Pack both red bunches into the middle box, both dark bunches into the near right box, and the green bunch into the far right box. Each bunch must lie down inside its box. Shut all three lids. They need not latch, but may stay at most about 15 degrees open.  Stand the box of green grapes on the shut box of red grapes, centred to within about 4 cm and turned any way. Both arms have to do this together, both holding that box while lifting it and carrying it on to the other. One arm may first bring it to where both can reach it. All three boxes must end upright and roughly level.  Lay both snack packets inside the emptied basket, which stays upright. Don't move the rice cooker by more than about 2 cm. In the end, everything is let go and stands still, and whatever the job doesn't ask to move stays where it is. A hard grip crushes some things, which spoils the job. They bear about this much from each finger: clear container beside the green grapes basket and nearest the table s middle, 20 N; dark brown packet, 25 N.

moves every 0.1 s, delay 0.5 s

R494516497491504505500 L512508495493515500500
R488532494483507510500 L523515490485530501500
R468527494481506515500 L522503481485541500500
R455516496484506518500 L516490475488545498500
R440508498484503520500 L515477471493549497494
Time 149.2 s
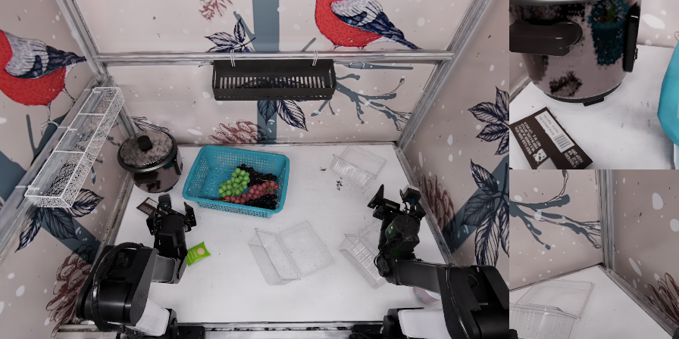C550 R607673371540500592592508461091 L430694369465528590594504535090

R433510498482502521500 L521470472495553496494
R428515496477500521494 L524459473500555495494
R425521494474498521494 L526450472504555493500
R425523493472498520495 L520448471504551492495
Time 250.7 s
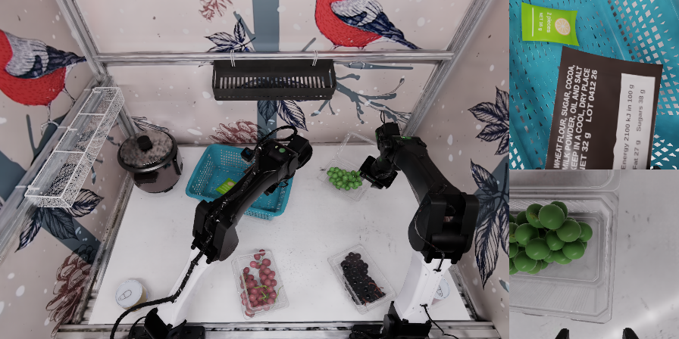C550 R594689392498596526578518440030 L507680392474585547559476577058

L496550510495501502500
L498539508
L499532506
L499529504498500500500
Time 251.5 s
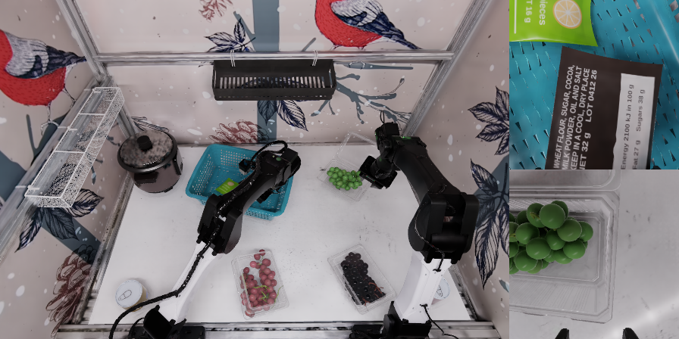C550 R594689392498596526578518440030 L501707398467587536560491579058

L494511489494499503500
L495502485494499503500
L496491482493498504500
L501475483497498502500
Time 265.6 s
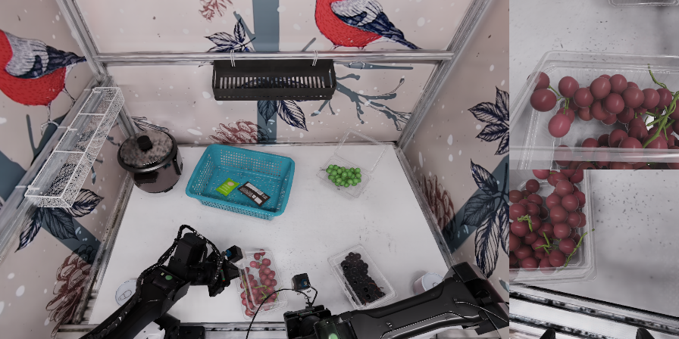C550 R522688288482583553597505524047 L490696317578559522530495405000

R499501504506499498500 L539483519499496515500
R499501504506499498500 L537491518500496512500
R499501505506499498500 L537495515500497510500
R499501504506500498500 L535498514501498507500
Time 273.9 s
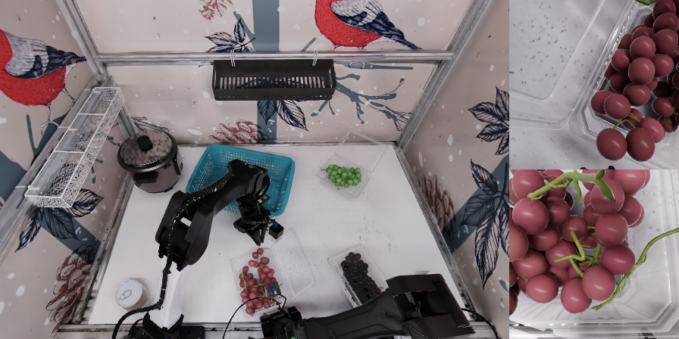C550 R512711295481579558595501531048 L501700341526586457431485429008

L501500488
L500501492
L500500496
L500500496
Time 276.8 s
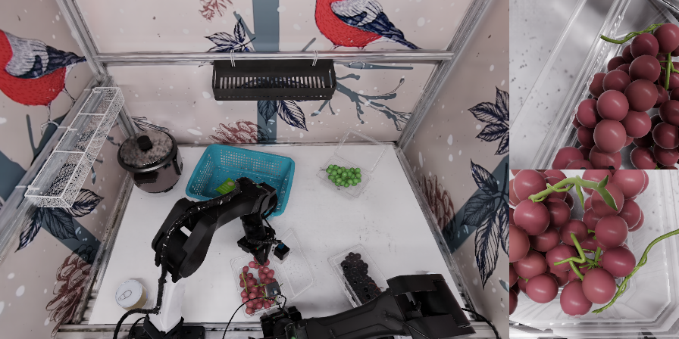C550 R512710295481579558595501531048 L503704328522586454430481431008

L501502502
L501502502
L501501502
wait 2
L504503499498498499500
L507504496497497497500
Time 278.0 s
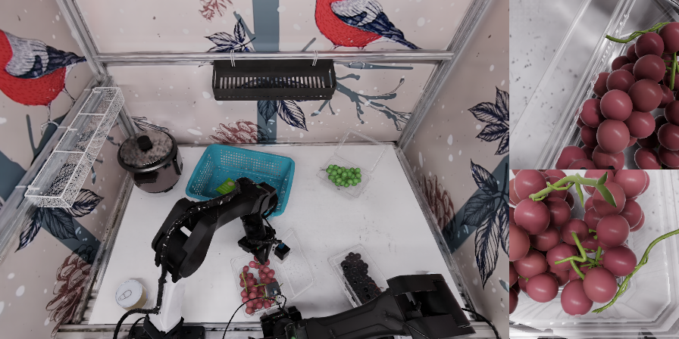C550 R512710295481579558595501531048 L504705329523586455431483430008

L496506491495500503500
L496506491495501503500
L496506491495501503500
L496506492495501503500
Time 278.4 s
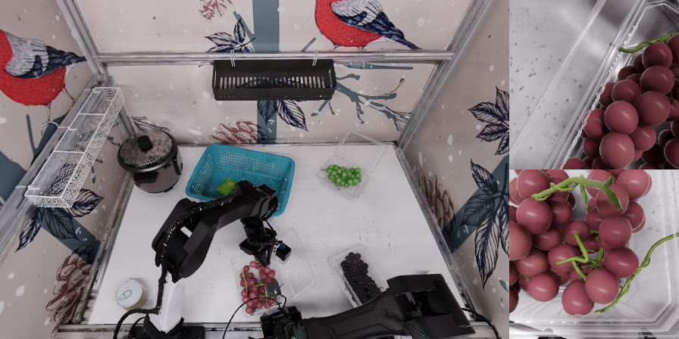C550 R512710295481579558595501531048 L506707328527584454432483428008

L496506492495500503500
L496506492495500503500
L496506492495501503500
L496505492495501503500
L496504492496500503500
L496502493497500502500
L497500494
L497500495
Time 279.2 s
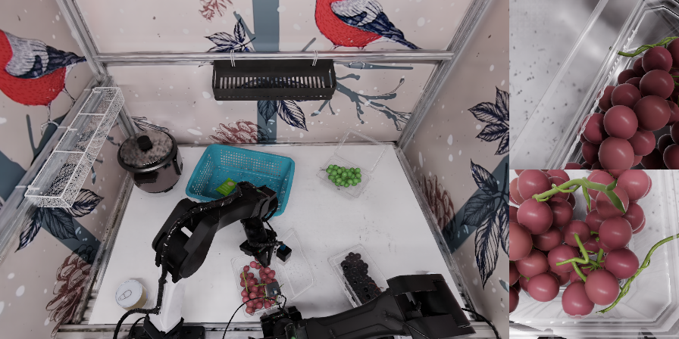C550 R512710295481579558595501531048 L506707327528584453433482428008

L498499496
L498499497
L498499497
L498499497
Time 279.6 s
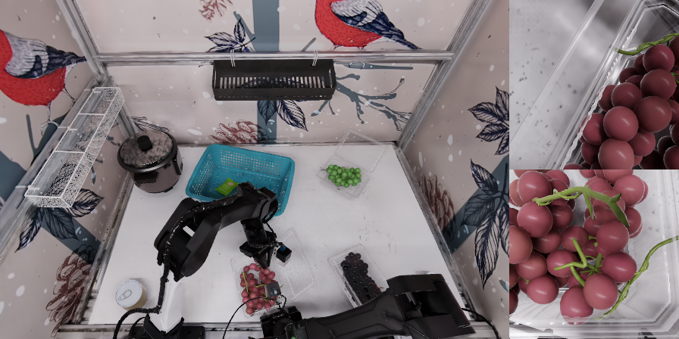C550 R512710295481579558595501531048 L505708326527583451433480429008

L499499498
hold
hold
hold
L496492499498501501500
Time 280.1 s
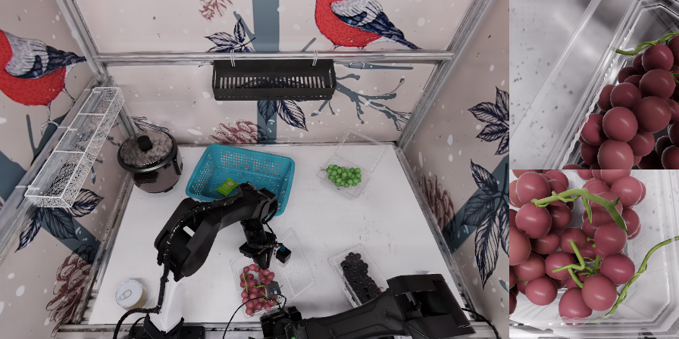C550 R512710294481579558595501531048 L505708325526583450433478429008

L491485499497502502500
L489480502497503503500
L488477508499503502500
L485471516502504502500
L483466524505504501500
L484462537510504498500
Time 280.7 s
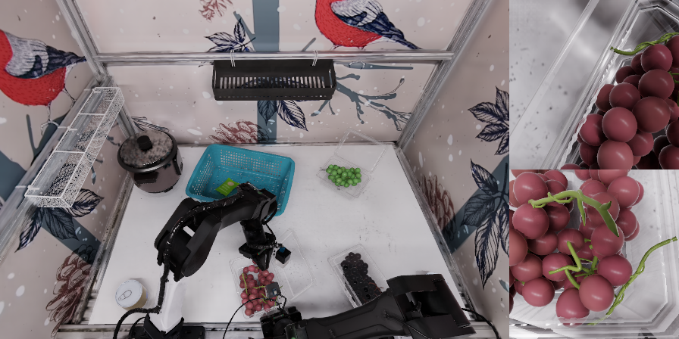C550 R512711294481579558595501531048 L504708324525582449433476429008

L484461542513504497500
L490468542514502496500
L496475540514500495500
L496486528510499497500
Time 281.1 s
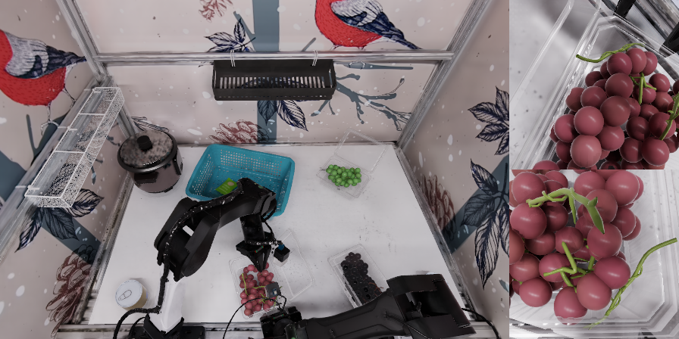C550 R512710294481579558595501531048 L502700323520580443432470434008

L495494519507499499500
L494499514505499501500
L494499514505500500500
L494499515505500500500
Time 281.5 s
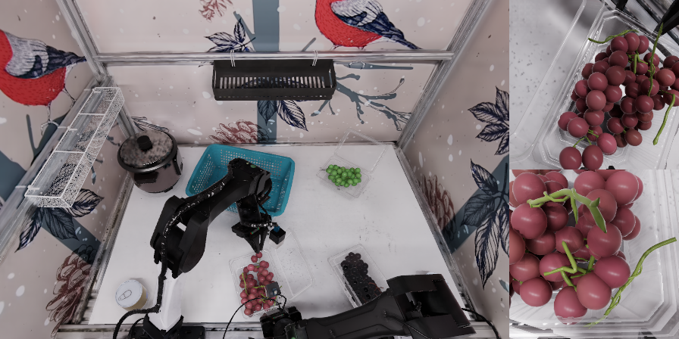C550 R512710294481579558595501531048 L500689333523584450430479432008

L495499515505500500500
L496499513505499500500
L498500509504500500500
L500500505
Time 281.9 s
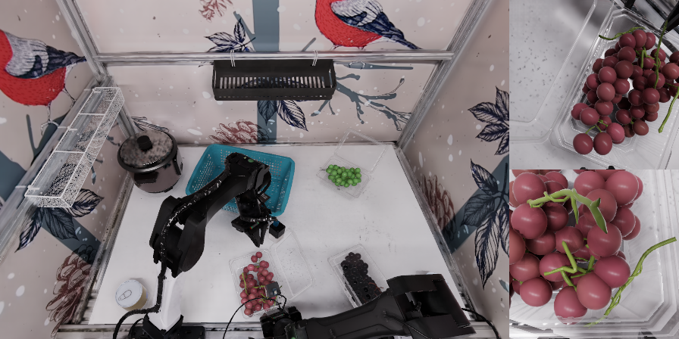C550 R512710294481579558595501531048 L500687335524585453429482431008

L501500504
L502499503
L502500503
L502500503
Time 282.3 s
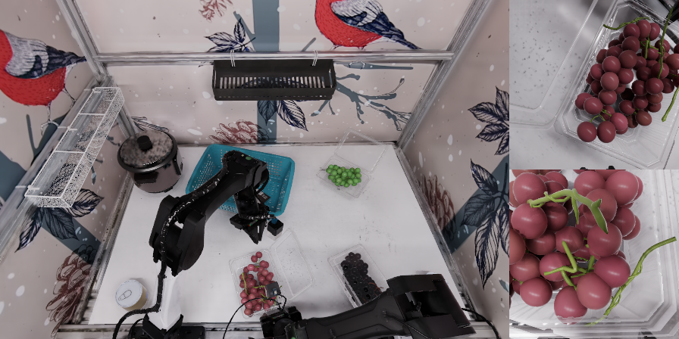C550 R512710294481579558595501531048 L499687337524586455430483431008

L502500503
L502500502
L502500502
L501500502
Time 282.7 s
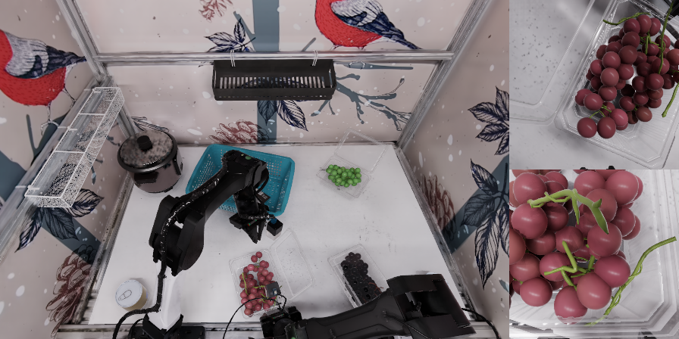C550 R512710294481579558595501531048 L498686338523587456430484431008

L501500502
hold
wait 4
R511492496501502497500
R522484493501504494500
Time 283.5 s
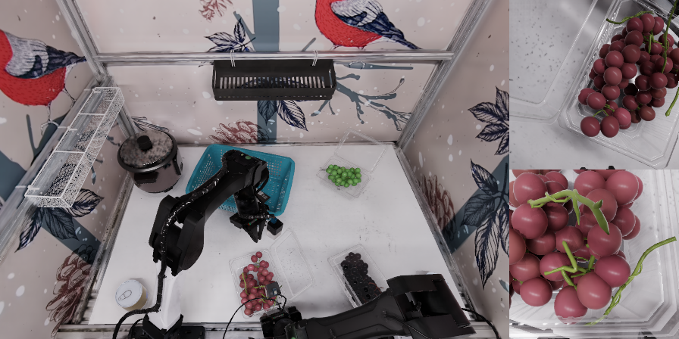C550 R512710294481579558595501531048 L499687338524587457430485431008

R533467489501504493500
R537452485501503495500
R545445487498503497500 L500501502500497501500
R553446491496504497500 L500502504501494503500
R567460504493506495500 L503497505504485508500
R576473512490506493500 L505491505507476512500
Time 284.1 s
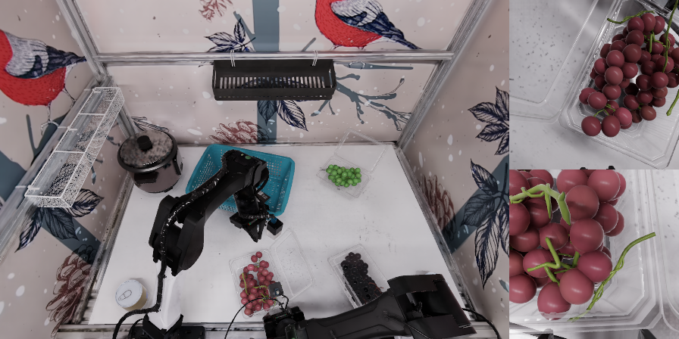C550 R515709294485579559596496529048 L499687339524587457430485431008

R582485520487506491500 L508478499512467516500
R585492524485504490500 L510466493516462519500
R568494534485504497500 L511459486518458521500
R550494541485503505500 L509458485517455522500
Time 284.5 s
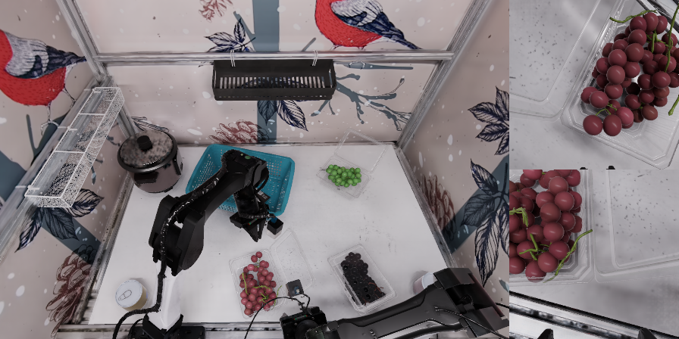C550 R526692291485580558596498527048 L499687339524587458431485429008

R536496560490503508500 L519463492518454517495
R524498574495499508500 L528466498518454512495
R518503582496500507496 L547476500517458505500
R514506586497500508500 L562486502515462499500
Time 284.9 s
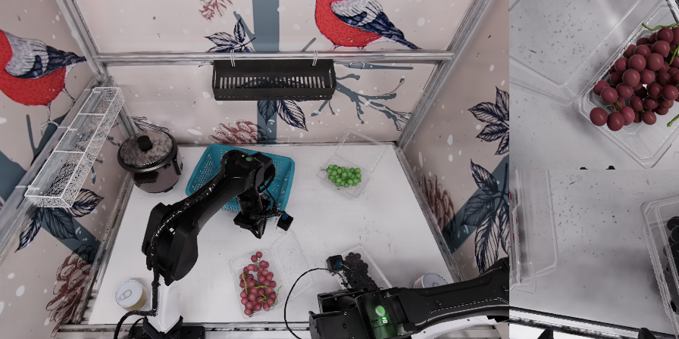C550 R548684300489585551599503517048 L502681338521594474456485412008

R511506586496503510494 L566503502511469499500
R511500589499507513500 L563512501509474500500
R512497586498511514495 L549523501505482503500
R515499582496515513500 L535531499502489505500
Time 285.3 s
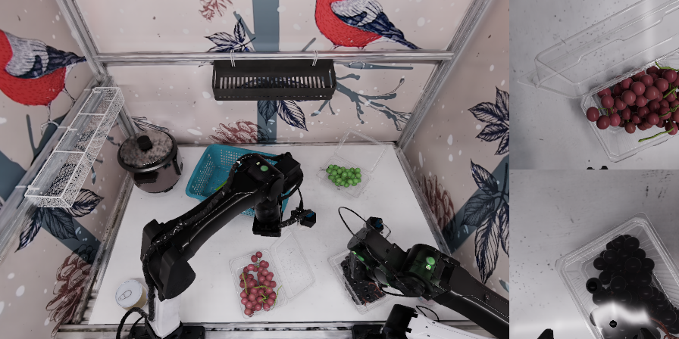C550 R569681323497589546599510487048 L511668333514599497492498400000

R516502580494516512500 L518545497498494510500
R517504578493517512500 L509554497495498513500
R515504570494516511495 L506553498495499513500
R514503563495514510495 L503552498495500513500
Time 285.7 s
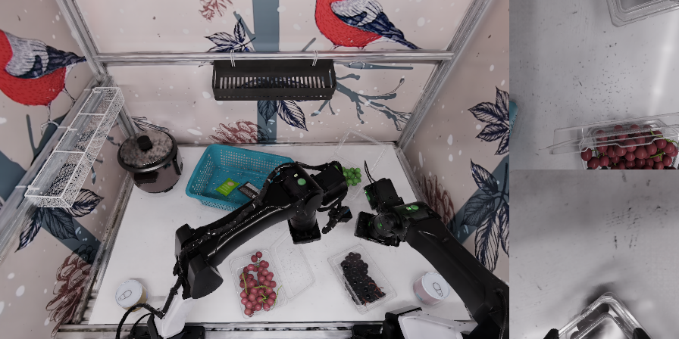C550 R580688348502594534594509469041 L533667331515598510516508402000

R508501550498509508500 L494533496497500510500
R505499543501505506500 L486514493499500507500
R498500524501502505500 L475492488500501505500
R493500512501500505500 L469472486
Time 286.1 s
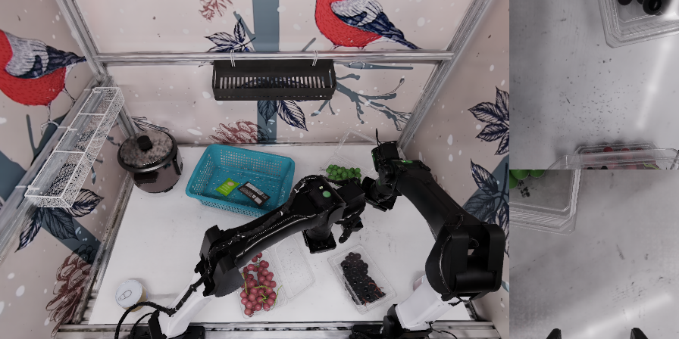C550 R590689375502596527586512450038 L539679330505600506520505402000

R491502503500499506500 L472458488503502495500
R490502502500499506500 L477456491504502491500
R491501503500499506500 L474471492503502492500
R491502503500499505500 L468487492502501494500
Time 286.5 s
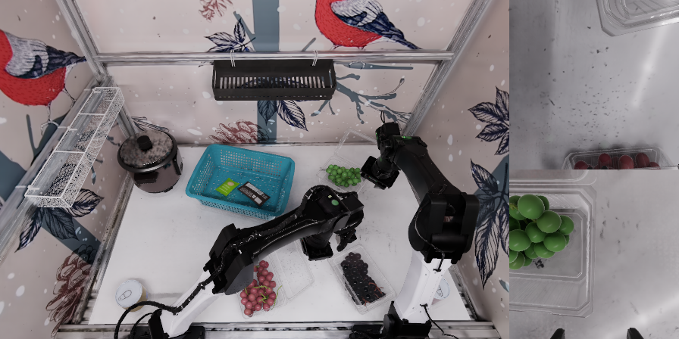C550 R596689393503596526580514441035 L536692328492600499520501402000

R492501503500500504500 L463500491502501495500
R495501503500500503500 L466504492504501493500
R497500503 L469510493505501490500
R499500502 L472515494506501489500
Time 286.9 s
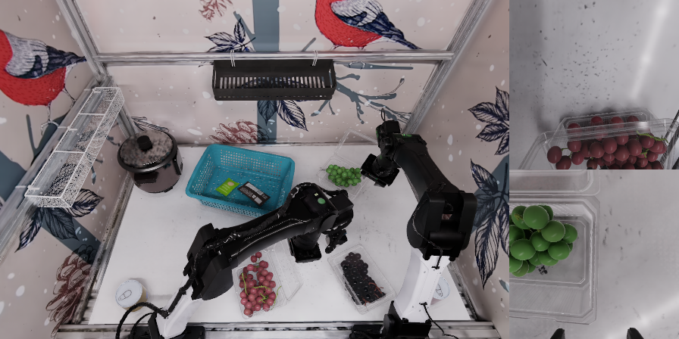C550 R596689394502597526579514441035 L527681324494600500518501402000

L473522495506501489500
L475526496506501491500
L481529498505500492500
L486530500505499494500
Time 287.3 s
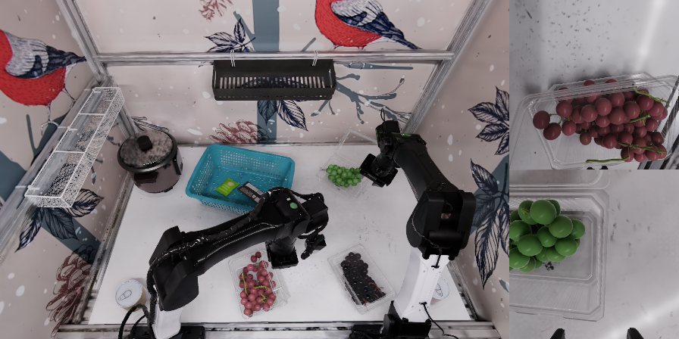C550 R595690395499597526579517441035 L512682319495600499518500402000

L495527502504499495500
L501524504504499496500
L504519505503499497500
L502518503502499498500
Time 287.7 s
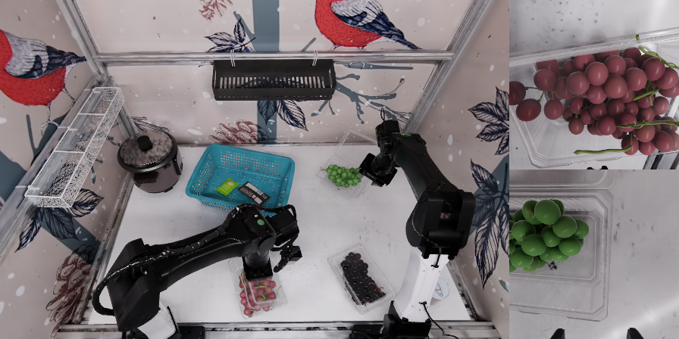C550 R594689395498597526579518441035 L498690314499600500518500402000

L500512502501499499500
L498508500500499501500
L494506497499499503500
L491506495498499504500
